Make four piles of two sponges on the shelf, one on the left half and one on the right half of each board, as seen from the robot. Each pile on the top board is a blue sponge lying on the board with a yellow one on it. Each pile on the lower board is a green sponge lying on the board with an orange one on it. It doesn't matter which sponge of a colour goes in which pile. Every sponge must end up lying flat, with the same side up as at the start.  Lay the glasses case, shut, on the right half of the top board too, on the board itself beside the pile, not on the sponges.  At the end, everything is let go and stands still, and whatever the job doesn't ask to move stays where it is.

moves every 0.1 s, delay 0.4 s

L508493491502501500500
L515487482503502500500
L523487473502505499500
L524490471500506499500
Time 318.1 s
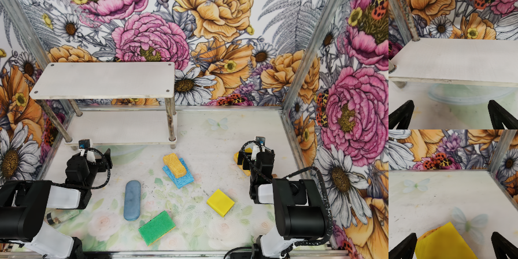C550 R564695389510534594600496491095 L402694385491528596600501510094

L524499470496508499500
L525507468493509500500
L525510466492510500500
L526511466491510501500
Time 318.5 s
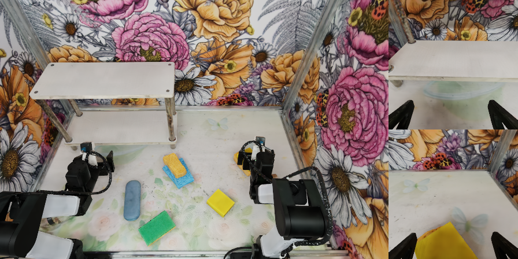C550 R564695389510534594600496491095 L409690378496524597600500504094

L526513466490510501500
L527515466489511501500
L525518465488510502500
L524519464487509502500
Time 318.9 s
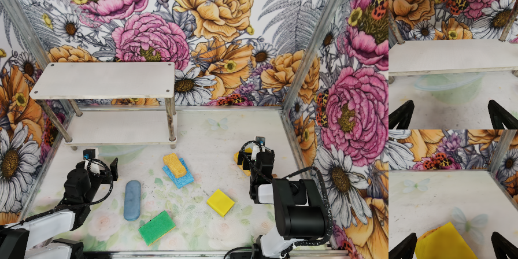C550 R564695389510534594600496491095 L417688368507526596600500493094

L523520464487509503500
L521520465487508504500
L519519466487508504500
L519515466488508504500
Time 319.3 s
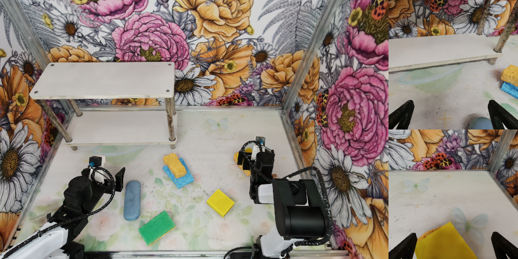C550 R564695389510534594600496491095 L428687359521530593598499479094

L519512467489508505500
L519506468491508504500
L518503470492507505500
L517503471492506505500
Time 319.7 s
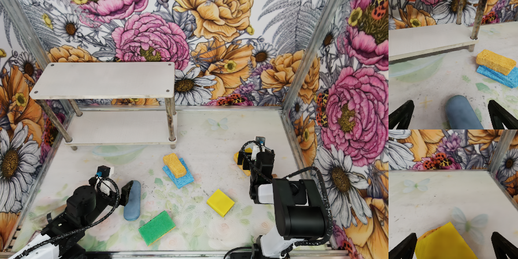C550 R564695389510534594600496491095 L437690347533539586594498465094

L517503473492505505500
L517502474493504505500
L518501476494503505500
L518498478495502504500
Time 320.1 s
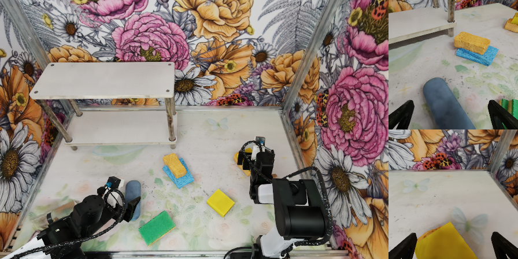C550 R564696389510534594600496491095 L445693337542547578588498453094

L518494479497502502500
L518491479497503501500
L515488476499507499500
L512487476499510498500
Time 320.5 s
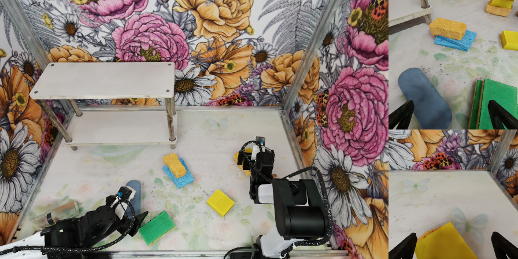C550 R564696389510534594600496491095 L454695326549555568582499442094

L506489483500508499500
L505494485501509500500
L507495486501511500500
L508498484501513500500
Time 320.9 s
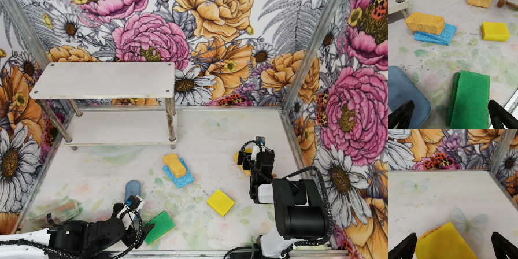C550 R564696389510534594600496491095 L461694316556559558574497432094

L506500487501512501500
L504505491501509502500
L503509495501507503500
L502511497501505504500
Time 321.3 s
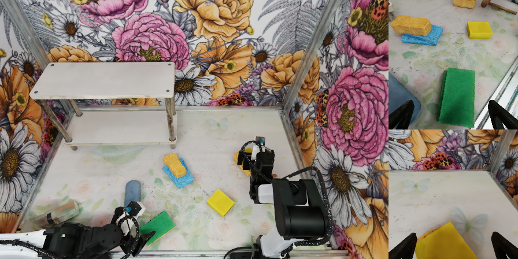C550 R564696389510534594600496491095 L463692312562557553567495426094

L503511498501505503500
L503511499501504503500
L503510500501503502500
L502506500501502501500
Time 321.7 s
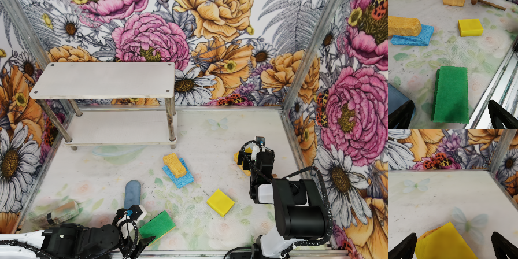C550 R564696389510534594600496491095 L464693310565558549562496421094

L502502500
hold
hold
L510495505502501497500
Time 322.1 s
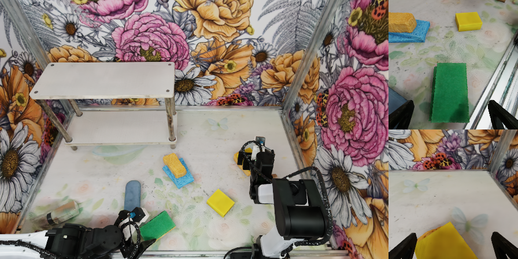C550 R564696389510534594600496491095 L465696309565560547560498420094

L519489510503501494500
L523490513503501495500
L524491513503502495500
L524490512503502495500
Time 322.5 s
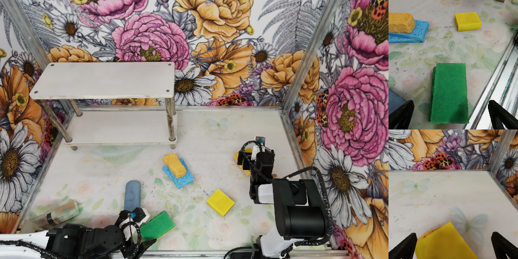C550 R564696389510534594600496491095 L465696309566559547559497420094

L524489512503503494500
L522492511503502494500
L520495509503502493500
L516501506503502494500
